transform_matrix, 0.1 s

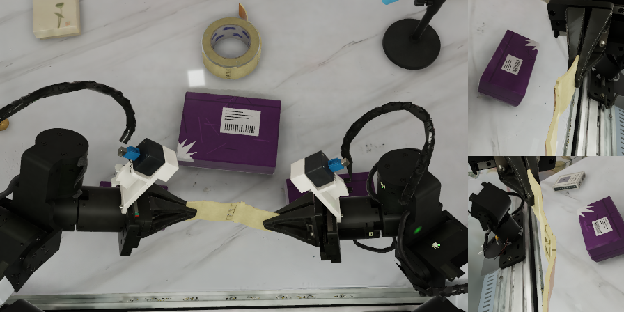R 150 -54 180, 1 97 -24, 89 -12 -45, 2. L 162 63 203, 4 -92 -40, -91 -20 36, 2. Camera -1 5 851, 35 -1 -94, -2 -100 0
right matrix: 0.461 0.887 0.006 0.150 0.212 -0.117 0.970 -0.054 0.862 -0.446 -0.242 0.180; gripper: 0.002
left matrix: 0.415 -0.909 0.044 0.162 -0.346 -0.203 -0.916 0.063 0.842 0.364 -0.398 0.203; gripper: 0.002

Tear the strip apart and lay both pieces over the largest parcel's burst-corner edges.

right matrix: 0.595 0.803 0.045 0.154 0.201 -0.203 0.958 -0.060 0.778 -0.561 -0.282 0.184; gripper: 0.000
left matrix: 0.530 -0.841 0.112 0.174 -0.339 -0.331 -0.881 0.072 0.777 0.429 -0.460 0.208; gripper: 0.000
